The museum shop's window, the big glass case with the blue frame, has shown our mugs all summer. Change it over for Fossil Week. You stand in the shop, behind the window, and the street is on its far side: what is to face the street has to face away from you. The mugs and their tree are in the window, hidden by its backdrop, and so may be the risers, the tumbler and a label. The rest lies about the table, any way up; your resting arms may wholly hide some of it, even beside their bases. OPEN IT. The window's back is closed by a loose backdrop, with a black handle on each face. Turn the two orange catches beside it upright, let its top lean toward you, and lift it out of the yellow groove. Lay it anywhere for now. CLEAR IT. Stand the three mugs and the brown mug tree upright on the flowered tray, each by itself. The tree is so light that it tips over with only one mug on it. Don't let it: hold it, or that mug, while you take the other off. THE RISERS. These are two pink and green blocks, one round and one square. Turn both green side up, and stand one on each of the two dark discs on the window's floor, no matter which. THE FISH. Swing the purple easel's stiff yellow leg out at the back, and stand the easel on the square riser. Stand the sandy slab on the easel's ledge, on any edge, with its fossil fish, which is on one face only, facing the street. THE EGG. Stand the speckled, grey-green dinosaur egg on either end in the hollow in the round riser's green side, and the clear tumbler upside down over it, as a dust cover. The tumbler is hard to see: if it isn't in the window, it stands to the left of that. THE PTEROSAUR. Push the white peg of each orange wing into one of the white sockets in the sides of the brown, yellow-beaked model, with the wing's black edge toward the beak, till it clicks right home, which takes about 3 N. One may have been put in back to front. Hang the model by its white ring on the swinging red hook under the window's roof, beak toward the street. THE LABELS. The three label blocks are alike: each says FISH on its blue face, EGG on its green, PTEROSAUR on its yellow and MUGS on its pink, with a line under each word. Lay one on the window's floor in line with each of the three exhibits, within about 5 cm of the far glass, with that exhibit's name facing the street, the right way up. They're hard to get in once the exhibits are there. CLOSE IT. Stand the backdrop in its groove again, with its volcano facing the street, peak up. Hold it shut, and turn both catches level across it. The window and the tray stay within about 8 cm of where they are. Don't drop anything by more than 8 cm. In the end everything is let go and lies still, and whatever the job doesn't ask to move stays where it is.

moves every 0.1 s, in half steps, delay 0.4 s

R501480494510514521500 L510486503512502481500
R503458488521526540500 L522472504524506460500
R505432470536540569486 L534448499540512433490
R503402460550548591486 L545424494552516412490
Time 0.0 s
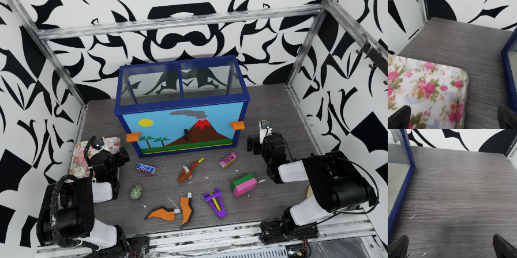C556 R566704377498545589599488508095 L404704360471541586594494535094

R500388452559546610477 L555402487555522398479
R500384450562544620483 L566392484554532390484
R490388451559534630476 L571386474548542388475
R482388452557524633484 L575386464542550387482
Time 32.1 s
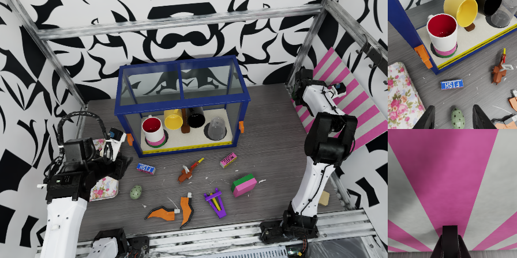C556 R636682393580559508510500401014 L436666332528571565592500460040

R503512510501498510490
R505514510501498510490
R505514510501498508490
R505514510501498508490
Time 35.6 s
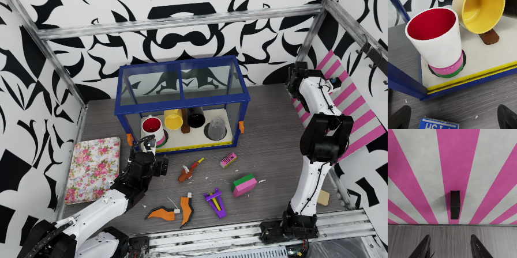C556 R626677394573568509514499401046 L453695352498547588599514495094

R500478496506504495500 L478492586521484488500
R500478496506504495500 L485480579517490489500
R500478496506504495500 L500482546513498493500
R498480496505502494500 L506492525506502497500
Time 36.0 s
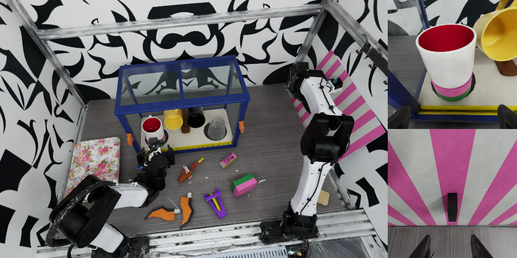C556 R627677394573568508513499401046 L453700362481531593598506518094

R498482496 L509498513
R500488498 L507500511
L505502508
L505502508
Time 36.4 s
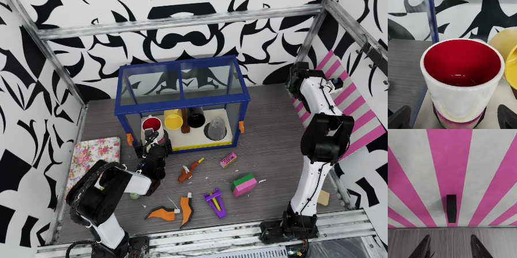C556 R628676393575566508511500401046 L450698371477526594597501523094

R498504500 L505500508
R498504500 L503498506
R498504500 L502498504
R498504502
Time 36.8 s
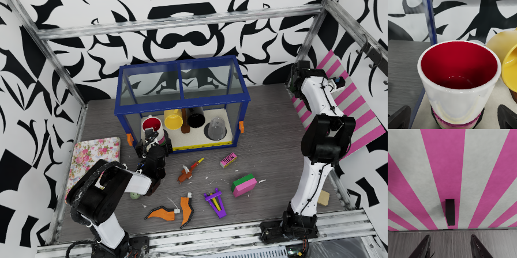C556 R628674393576565509510501401046 L450698371478526594597501522094

R498504502
R498504502
R498504502
R498504502
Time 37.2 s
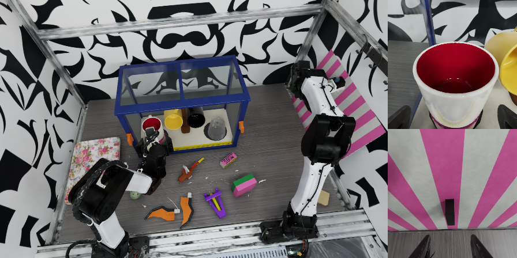C556 R628674393576565509510501401046 L451698372478525594597500522094

R498504502 L499504506500502500500
R498504502 L499508512500506500500
R500504502 L496510526500506500500
L495510538
L496506542
L499504540
L498504528
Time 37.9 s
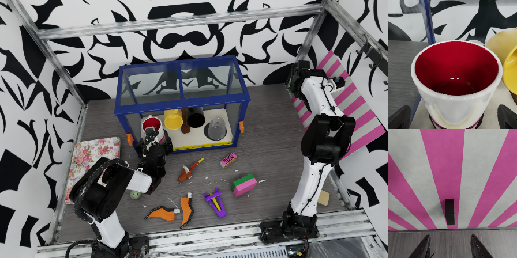C556 R628674393576565509510501401046 L450699373479526594598501521094

L494504522
L495502510
L496502504
L496500502
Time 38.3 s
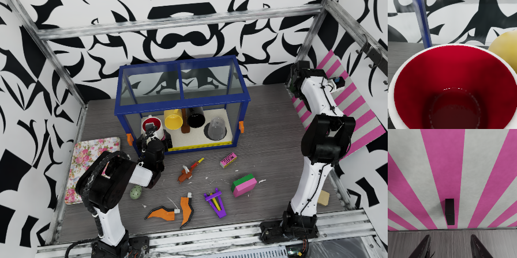C556 R628674393576565509510501401046 L449701380481525595598500520094

L496500500
L496500500
L496500500
L496500500
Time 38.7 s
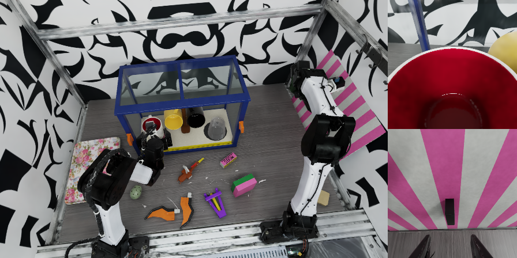C556 R628674393576565509511501401046 L449701381482525595598500519094

L496500500
L496500500
L496500500
hold
L496500500
hold
L496500500500498500460
L496500500500498500460
L500500500500500500460
L502500498500500500460
L502500498500500500460
L503484490496500502490
L504466482492500503490
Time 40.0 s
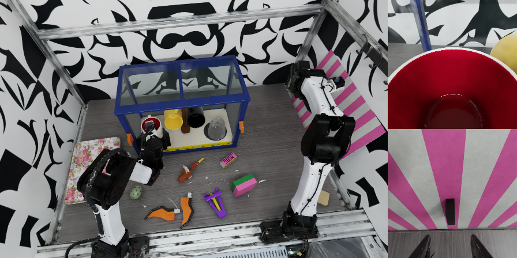C556 R628674393576565509511501401046 L448701382481525595598500519086

L504430482494500503490
L503394486500498500490
L521374472514512501490
L540360457530526501490
L555354426542542504490
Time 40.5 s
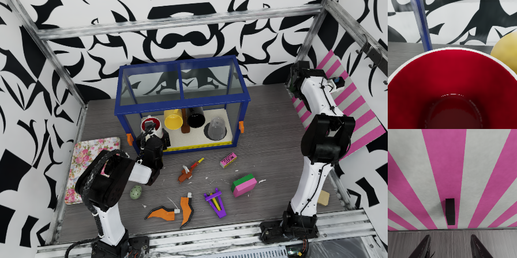C556 R628674393576565509511501401046 L448700380481530593598503519086

L563358399545554508490
L546348386557556511490
L527330380569554512490
L476324387581534515490
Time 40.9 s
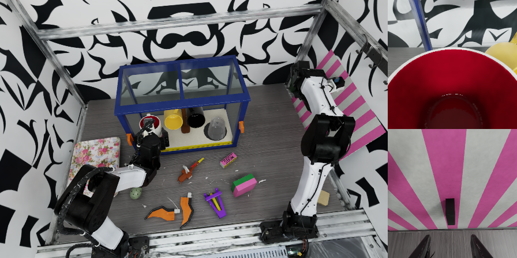C556 R628674393576565509511501401046 L450688373488528595599506511086

L437326394587518520490
L397342417584496529490
L384356428579484539490
L397404457552486549490
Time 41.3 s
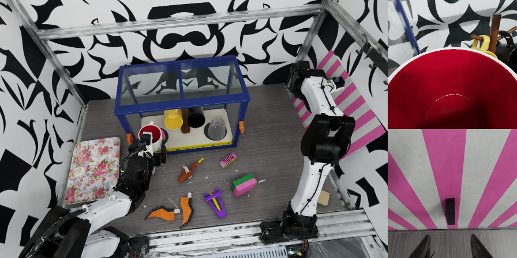C556 R628674393575565509511501401046 L452675353510510599598514489086

L411448480527490555490
L433516514492510547490
L440566541467524537490
L448584564457540512490
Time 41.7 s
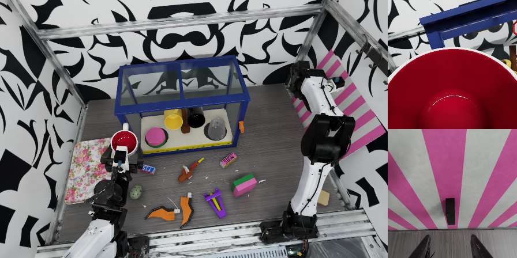C556 R628674393575565509511501401046 L427662344495483598595530510086

L457572583458552494490
L466548589474560476490
L470532596487564465490
L476542586492562455490
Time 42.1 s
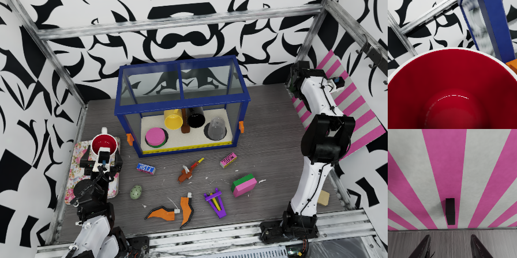C556 R628674393575565509511501401046 L407680348491508599590543504086

L480552573492558449490
L490542551498548456490
L495530538503538462490
L512516519508530479490
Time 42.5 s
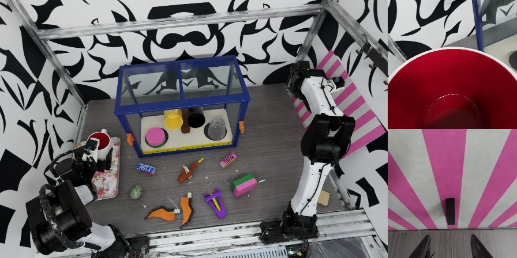C556 R628674393575565509511501401046 L394697362514530595596521479086

L525510512513524489490
L530490507514520495490
L525472508518518500490
L523458510518518502490
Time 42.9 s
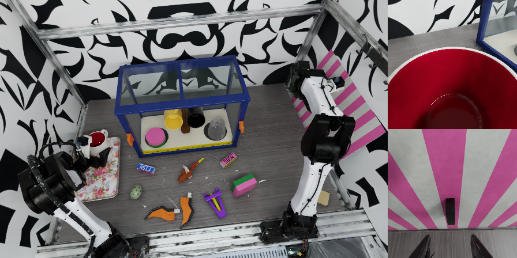C556 R628674393575565509511501401046 L388711369531532590595499468086

L521460508516518501490
L524462506516518501490
L522462506516516501490
L519464508514514501490
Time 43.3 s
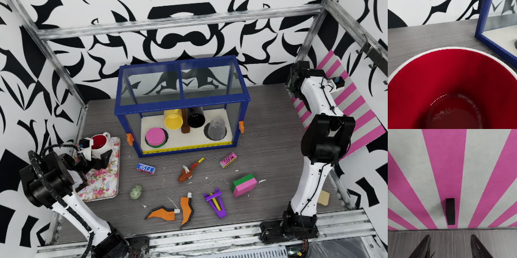C556 R628674393575565509511501401046 L389715369532532589594496467086

L514470505512512501490
L510476505508508501490
L506482505506506501490
L502488502
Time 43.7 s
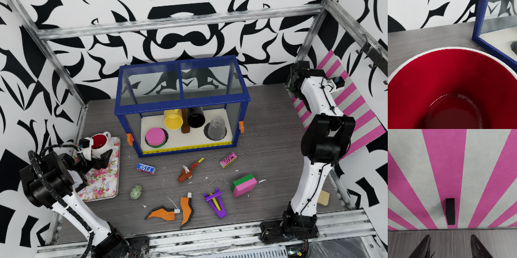C556 R628674393575565509511501401046 L390713369535529589593498464086

L500492502
L498494502
L498496502
L498496502
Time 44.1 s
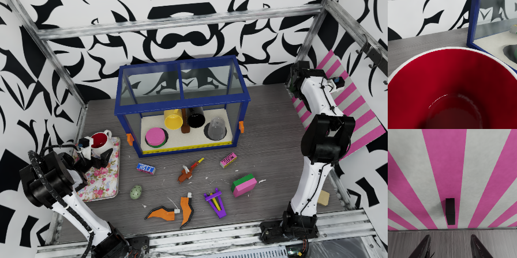C556 R628674393575565509511501401046 L391711370539525588591499460086

L498496502
L498496502
hold
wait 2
L498504500
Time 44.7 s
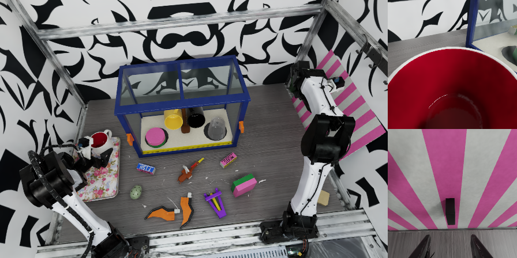C556 R628674393575565509511501401046 L392710370540525588591499459086

L498504500
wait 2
L496510498
L496518496496498502490
L497528494
L497538492494498501490
L497542492494498501490
L499546492494498501490
L499544492494498499490
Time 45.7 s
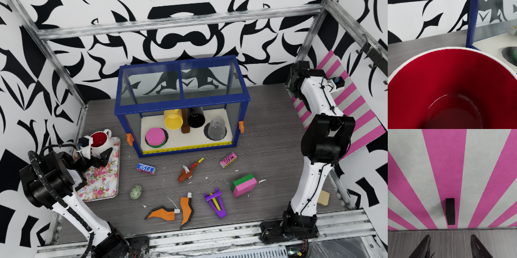C556 R628674393575565509511501401046 L391710370539525588591499460086

L499540492
L499534492
L501530494
L501530494
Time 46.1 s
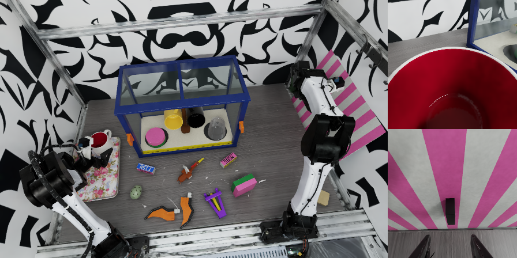C556 R628674393575565509511501401046 L391712370539526588592500460086

L501526494
L501516494
L502506496
L502502498
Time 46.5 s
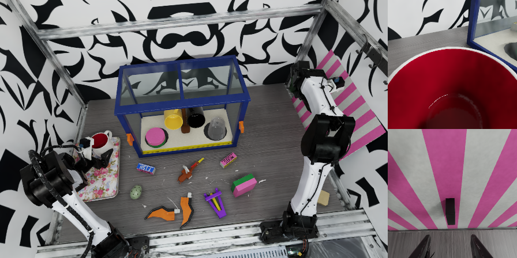C556 R628674393575565509511501401046 L391714370539527588592499460086

L502504496
L502504496
L504504496
L502504496
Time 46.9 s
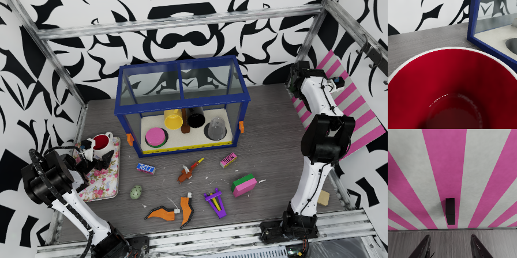C556 R628674393575565509511501401046 L391715370539527588592500460086

hold
hold
hold
R475490486502496502500 L500502500498500500514
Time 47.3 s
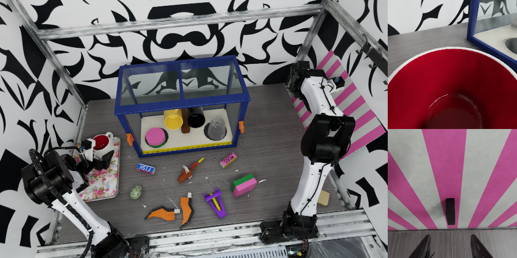C556 R628674393575565509511501401046 L392716369539527588592500460086

R452482474502490504500 L500502500498500500510
R415468438501480508500 L496498474498504498509
R389444412507472511500 L493496447496506496500
R379442387511466509512 L479494420495504494500
R380458377513462509512 L474490407493502491500
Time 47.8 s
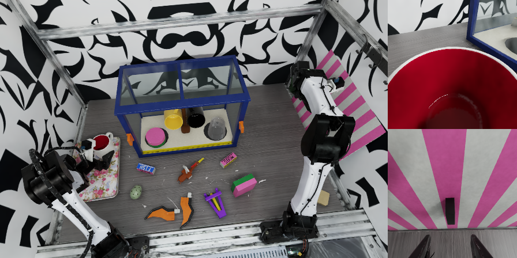C556 R626676392575566508512498401046 L391715369538527588592501460094

R389516386506454505518 L487482415482496494500
R394560402502448500512 L507478422470492493500
R385592438501436492517 L539476439450480496500
R370598467505428488511 L556480453432468500500
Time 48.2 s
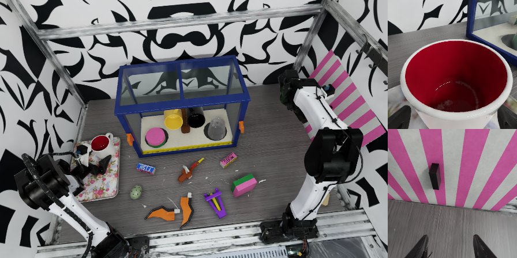C556 R607670375569569521529500404057 L386714361538527589592502460094

R346572495517420487514 L530488432415446487500
R331544509527416488509 L488496405406424472500
R318508512537418493512 L445498369403400459500
R315488508542422498507 L428490353405386456500
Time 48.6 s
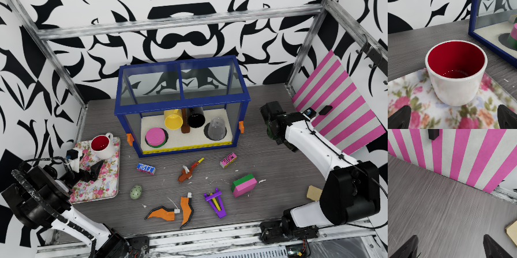C556 R588686358561570538559492420079 L387705353530538587594502467094

R312472496546426502500 L433470344417378463500
R311466486546430504500 L446456339426376471500
R321462484548442506500 L457454344439384483500
R330464487547452508500 L461452352449392492500
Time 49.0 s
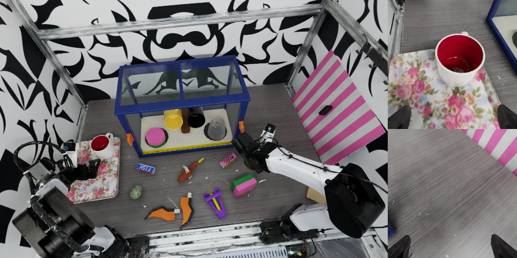C556 R557696355537564568590493458094 L382696342503566575599490505094

R372470519545474508500 L472464381462416497500
R408472546545490510500 L482470408472438500500
R454482590543512510500 L494486435480460498500
R481486621541524510500 L500492452486474497500
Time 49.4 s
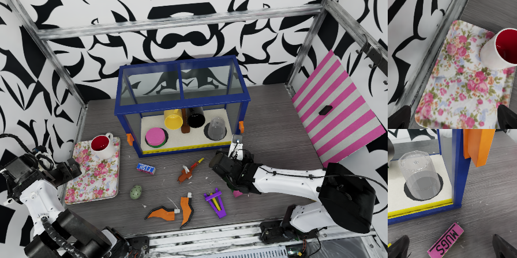C556 R526694351505550587600498495094 L372684324472582551581492557094

R508488641533526511500 L503496464488482497500
R520492642527522510500 L503494470490486499500
R520486612519512510500 L502492474492490499500
R507488583513504509500 L504492476494492499500
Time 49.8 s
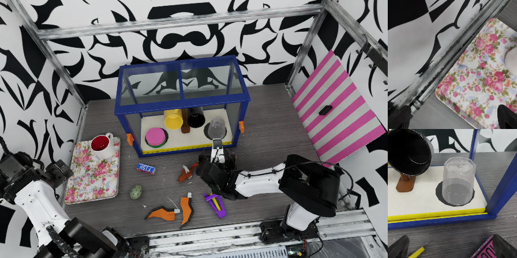C556 R516700360504537593600495497094 L369681317463585538568497574094

R492482545509496509500 L504492482494492499500
R484480523507494509500 L503496486496494500500
R485482509507494507500 L501500492
R487484507505496506500 L502502498
